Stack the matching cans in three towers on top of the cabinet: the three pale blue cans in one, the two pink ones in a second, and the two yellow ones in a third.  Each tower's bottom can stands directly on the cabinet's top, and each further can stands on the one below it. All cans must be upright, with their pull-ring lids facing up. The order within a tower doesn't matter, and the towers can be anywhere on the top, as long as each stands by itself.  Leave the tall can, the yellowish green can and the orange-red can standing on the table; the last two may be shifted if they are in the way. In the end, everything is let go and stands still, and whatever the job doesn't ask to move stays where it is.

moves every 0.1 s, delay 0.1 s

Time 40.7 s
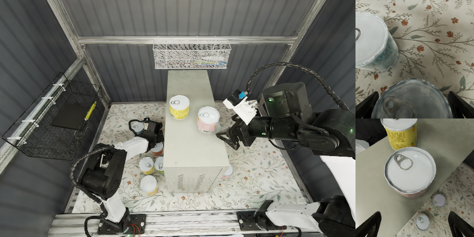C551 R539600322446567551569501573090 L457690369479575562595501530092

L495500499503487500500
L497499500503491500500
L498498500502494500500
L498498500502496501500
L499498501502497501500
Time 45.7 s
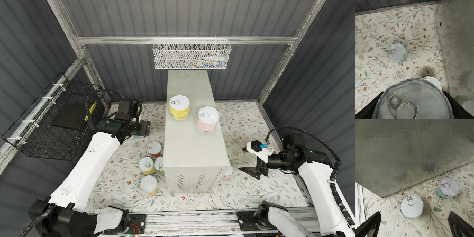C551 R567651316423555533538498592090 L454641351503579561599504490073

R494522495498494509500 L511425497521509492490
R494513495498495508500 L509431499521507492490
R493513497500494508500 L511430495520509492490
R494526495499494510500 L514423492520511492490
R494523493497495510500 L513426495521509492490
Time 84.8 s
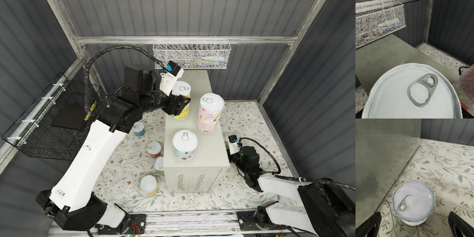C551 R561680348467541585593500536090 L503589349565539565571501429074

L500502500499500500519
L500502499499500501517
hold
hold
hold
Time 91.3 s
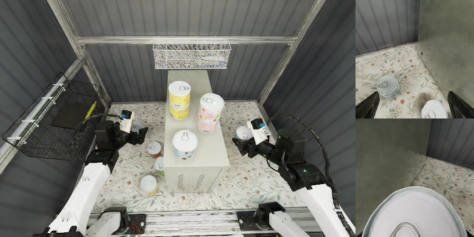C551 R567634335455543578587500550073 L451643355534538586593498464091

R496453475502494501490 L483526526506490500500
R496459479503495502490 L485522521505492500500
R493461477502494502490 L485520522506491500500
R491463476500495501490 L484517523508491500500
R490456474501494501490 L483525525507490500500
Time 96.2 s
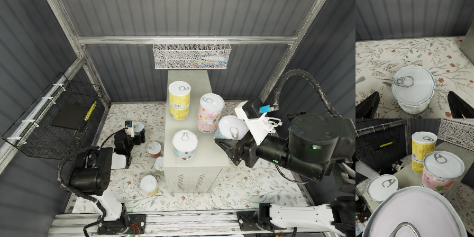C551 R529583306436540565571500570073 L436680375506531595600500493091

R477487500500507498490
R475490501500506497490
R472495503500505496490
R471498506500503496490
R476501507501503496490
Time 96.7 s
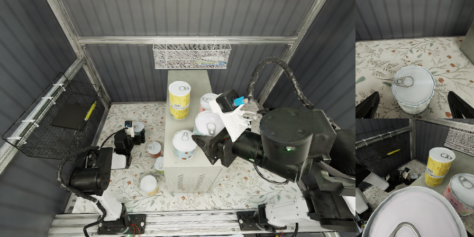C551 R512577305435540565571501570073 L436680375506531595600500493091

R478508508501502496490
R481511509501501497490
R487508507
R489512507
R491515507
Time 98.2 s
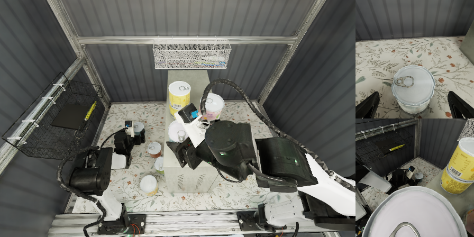C551 R499590307434541563570500572073 L436680375506531595600500493091

R509501503501502498490
R509501503501502497490
R509501503501502497490
R509502503501503497490
R509501502500502498490
R509502502500502498490
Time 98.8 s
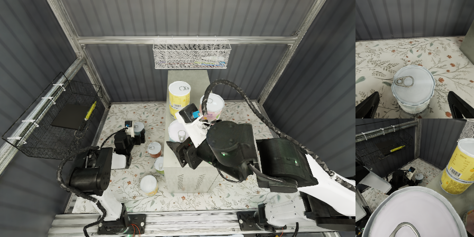C551 R499590307434540564569500572073 L436680374506531595600500493091

R508501502500502498490
R507501501
R504501500
R502501500
hold
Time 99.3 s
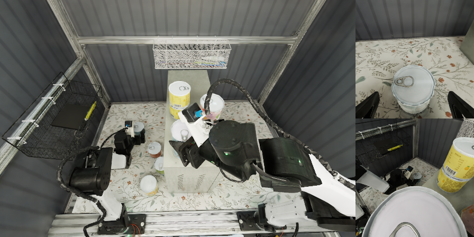C551 R501590308436541565571499571073 L436680374506531595600500493091

hold
hold
R500501499500500499519
R500501500500500499519
R500501500500500499517
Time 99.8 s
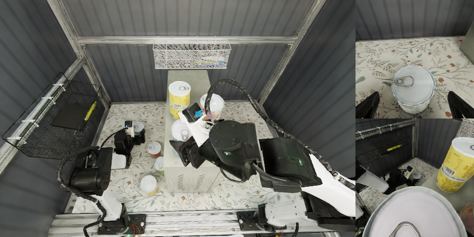C551 R502590308436541566571498570090 L436680374506531595600500493091

hold
R498502498
R498502499
R504501493 L500505500502500500500
R510499487 L499510500504500500500
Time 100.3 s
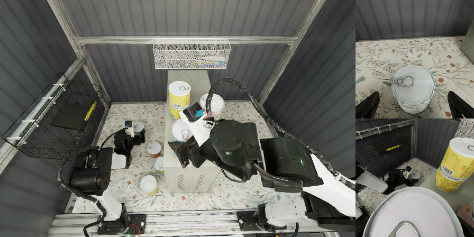C551 R502590308437541566571498570090 L436680374506531595600500493091

R515498483 L499519500504500500500
R518497481 L498526501502500500500
R519498483499502500500 L498522508501500500500
R517502485499503499500 L498517515501499500500
R519503483499504498500 L499510522
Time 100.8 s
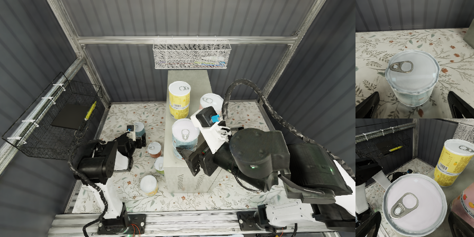C551 R509586301435539565570499571090 L437691374506534594600500493091

R523501482500504499500 L499506528502499500500
R533498482500507500500 L500502530503500500500
R541494484501510501500 L500502531503500500500
R533497492500510500500 L501505522
R535501503501514499500 L501507512
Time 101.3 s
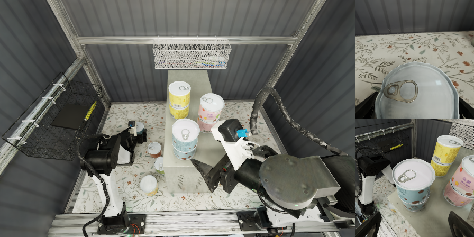C551 R518583293436538567572499569090 L436691384506530595600501493091

R539506511502519498500 L501507504
R530508509502515497500 L501506503
R533506516503517499500 L501505503
R535506524503520500500 L500505504
R529506521503518499500 L500504503
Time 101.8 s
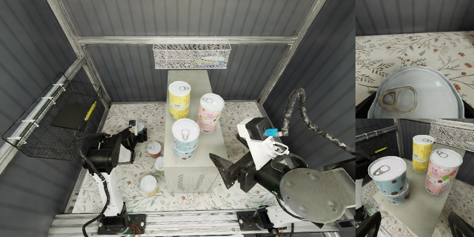C551 R530582296447536577583500556090 L436692385507530595600500493091

R528509525503519498500 L500503502
R527512528504521496500
R521512524503517496500
R522510524503517496500
R520509523503516497500
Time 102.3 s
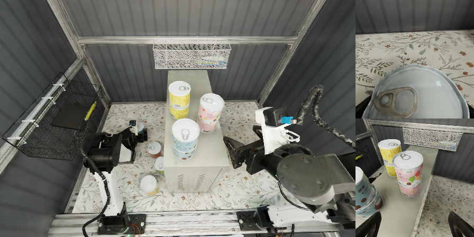C551 R542583305466533588593501536090 L436693386506531595600500493091

R519510524503516497500
R510508516503511498500
R506506514503509498500
R505505513503508498500
R506506514502508497500
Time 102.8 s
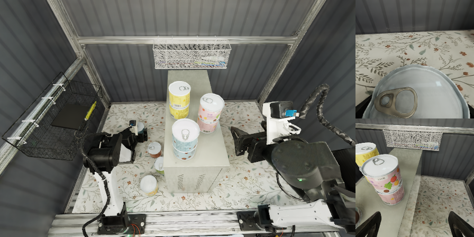C551 R550585312480531593598501521090 L436693386506531595600500493091

R504505512502507497500
R503505510502506497500
R501506509501506496500
R502507509501506496500
R502507510501506496500
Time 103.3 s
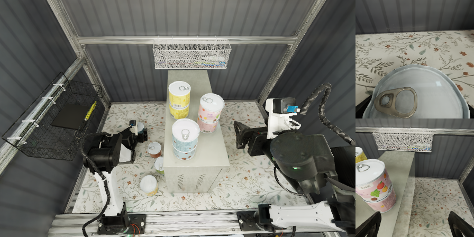C551 R553584316488529595599501513090 L436693386506531595600500493091

R500507509501505496500
R498507506501503496500
R497506504501502496500
R497506503500502497500
R497506503500502497500
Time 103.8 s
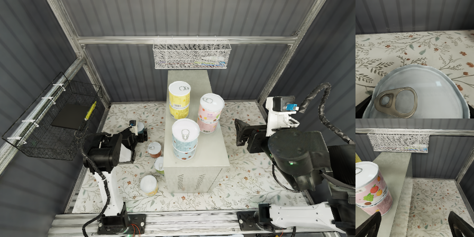C551 R554585317490529595600501510090 L436693386506531595600500493091

R497506503500502496500
R497506503500502496500
R496505503500501497500
R497504502
R498502501
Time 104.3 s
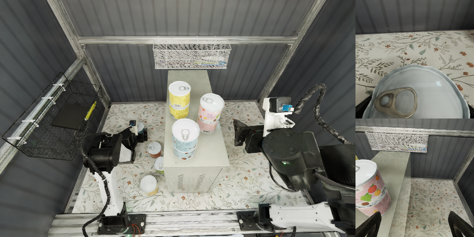C551 R554586318493529595600498508090 L436693386506531595600500493091

hold
hold
hold
hold
L500500500500500500460
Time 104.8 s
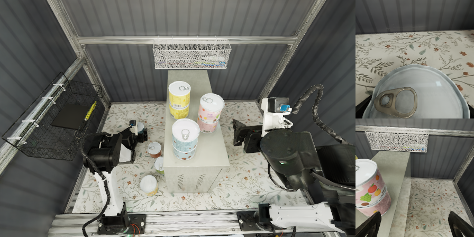C551 R553586318493529596600498508090 L436693386506531595600500493091

L500499500500500500460
L499500500500500500460
L499499500500500500460
L500499500500500500460
L504487494500502500490
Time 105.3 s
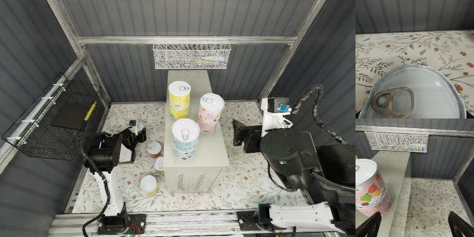C551 R553586318493529596600498508090 L436693386506531595600500494074

L508473489501504500490
L513454480501507500490
L518435474503509500490
L523418474506512500490
L524413474508513500490
L525421471505513500490
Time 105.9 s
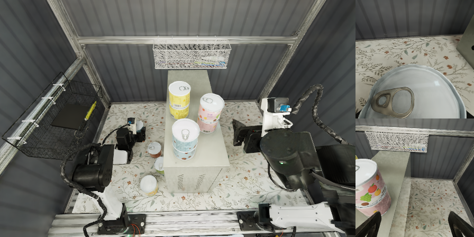C551 R553586318493529596600498508090 L441673378513531594599499486074

L525432468502513500490
L526438466500513500490
L526435467500514500490
L525427470502514500490
L525421470504514500490
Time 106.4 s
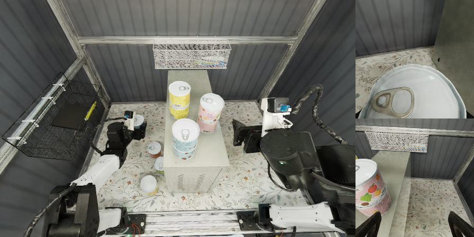C551 R553586318493529596600498508090 L448652367525531592597498475074

L526421468505514500490
L526424465504514500490
L526426464503513500490
L525426463503513499490
L526426461504513499490
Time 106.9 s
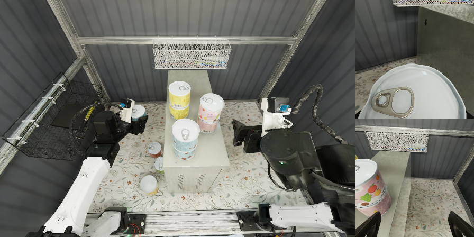C551 R553586318493529596600498508090 L457622357538529588592498460074

L525427460504514499490
L526427458504514499490
L526427457505514499490
L527428457505514499490
L527432458504514499490
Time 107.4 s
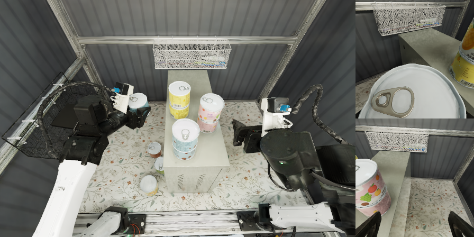C551 R553586318493529596600498508090 L466597346550526583586498449074

L527438461502513499490
L527443462501512499490
L525452464500511499490
L522458466500510498490
L511475476500505499490
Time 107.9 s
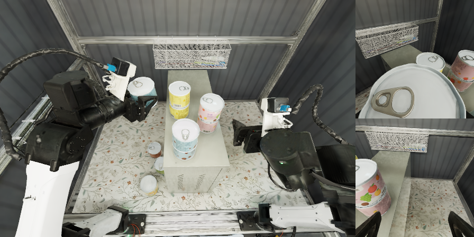C551 R553586318493529596600498508090 L478571333565522573575499434074

L503488486
L498496492
L498494495
L498490495504500498490
L498487495505500498490
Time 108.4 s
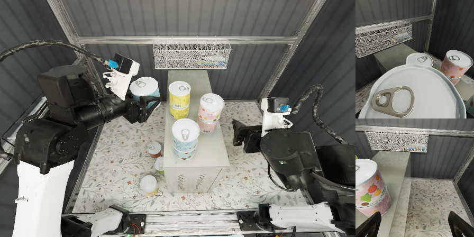C551 R553586318493529596600498508090 L480571330565526571574497433074

L498487495505500498490
L499487494505500498490
L499487494505500498490
L499488495505500498490
L499491497504500499490
L500496500
L501500502
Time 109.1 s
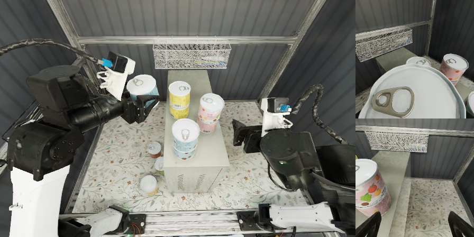C551 R553586318493529596600498508090 L479567328566521573574499433074

L501503503
L501504502
L501504503
L501504503
L500504503
L500503502
L500504503
L500503502
L500503502
L500503501
L500502501
L501502500
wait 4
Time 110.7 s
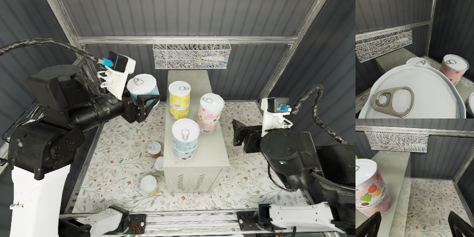C551 R553586318493529596600498508090 L479568329566521572574499433074

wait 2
L511494491498503501490
L522488483498506502490
L519488483498505502490
L517490479498504502490
L518494476497503503490
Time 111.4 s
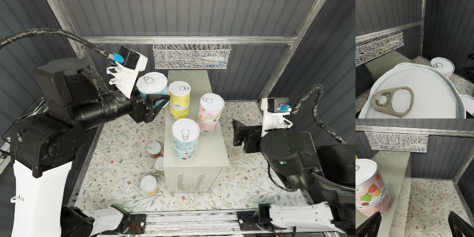C551 R553586318493529596600498508090 L487564324571522567568500427074

L525492473497504503490
L516497481496502503490
L514504484496500503490
L516509483496500503490
L518508481497501502490
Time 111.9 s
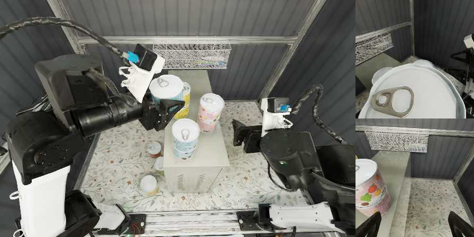C551 R553586318493529596600498508090 L498561316576524560562501422074

L519509483497501503490
L516511489497499503490
L510508494498498502490
L506513498498498502490
L501514501499497501490
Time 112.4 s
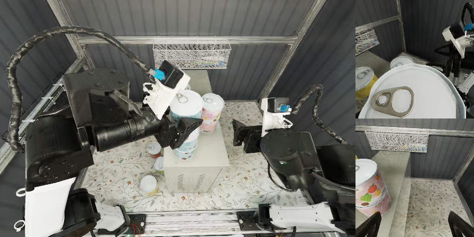C551 R553586318493529596600498508090 L508565307579530553556501417074

L498512500
L495498498502498496490
L493489497504498493490
L493487498504498493490
L494493498503498494490
